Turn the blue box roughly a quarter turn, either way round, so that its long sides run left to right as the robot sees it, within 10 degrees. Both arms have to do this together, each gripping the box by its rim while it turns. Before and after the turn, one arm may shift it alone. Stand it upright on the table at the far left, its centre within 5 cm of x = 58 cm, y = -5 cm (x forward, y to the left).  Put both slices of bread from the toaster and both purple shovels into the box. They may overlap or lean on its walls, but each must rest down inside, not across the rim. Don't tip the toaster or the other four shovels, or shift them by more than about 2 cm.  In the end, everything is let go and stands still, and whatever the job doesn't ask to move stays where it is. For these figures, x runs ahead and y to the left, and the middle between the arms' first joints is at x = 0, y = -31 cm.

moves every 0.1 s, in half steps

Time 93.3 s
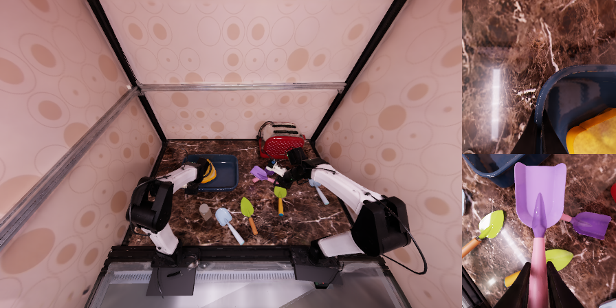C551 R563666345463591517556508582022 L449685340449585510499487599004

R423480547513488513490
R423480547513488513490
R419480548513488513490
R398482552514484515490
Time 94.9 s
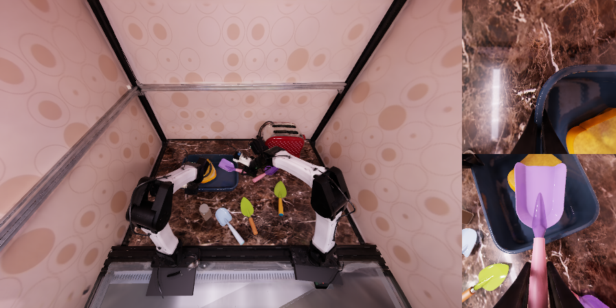C551 R520667362450585513533506594022 L449685340449585510499487599004

R415486527508484514490
R416492524507482512490
R414496525507482512490
R401500531508480514490
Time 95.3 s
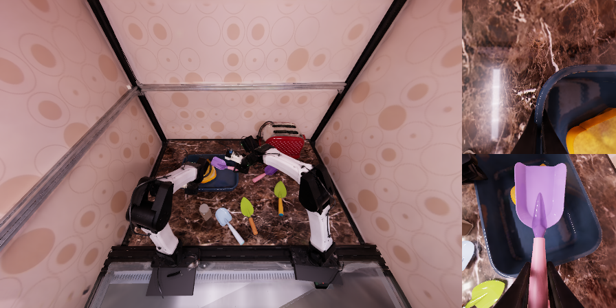C551 R509668366446584511527504596022 L449685340449585510499487599004

R403524518508480514490
R415542508506480513490
R428548505506484510490
R440526514510486513490
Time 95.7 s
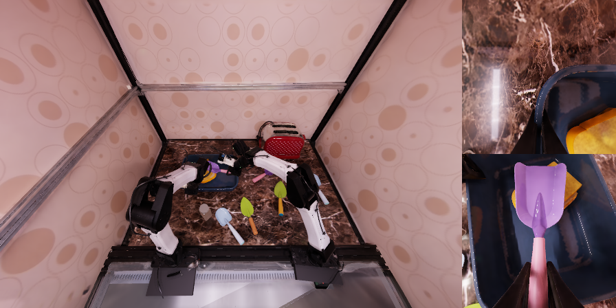C551 R500677366446584506521507597022 L449685340449585510499487599004

R450514514511490514490
R456506513514492515490
R460510511511492514490
R464520503509492511490
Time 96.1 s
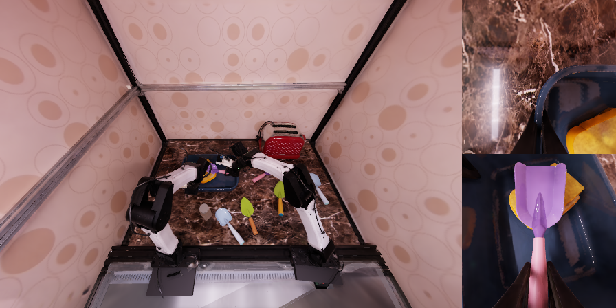C551 R498679367444582508520504598022 L449685340449585510499487599004

R468526501506492510490
R471526499505492509490
R472524501505494509490
R471520499505494509490
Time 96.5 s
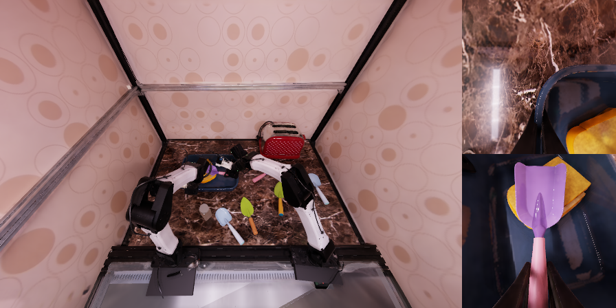C551 R497683366443582508520504598022 L449685340449585510499487599004

R471520499505494509490
R471516499505494509490
R475514501505494509490
R476510503504494507490
